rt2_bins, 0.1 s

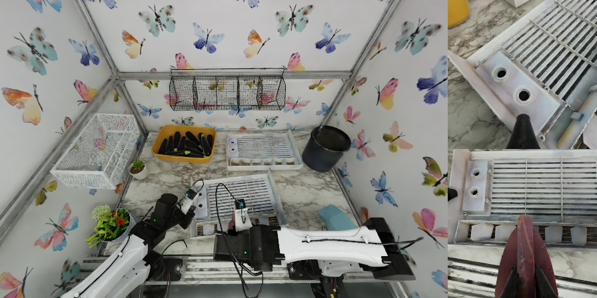R 105 -13 161, 52 11 -85, 16 -99 -3, 17. L 213 175 71, 56 -46 -69, -63 -77 0, 0. Camera -53 42 802, 63 0 -77, -1 -100 0

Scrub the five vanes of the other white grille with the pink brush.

0 131 128 128 128 128 128 255 128 128 128 128 128 129 255
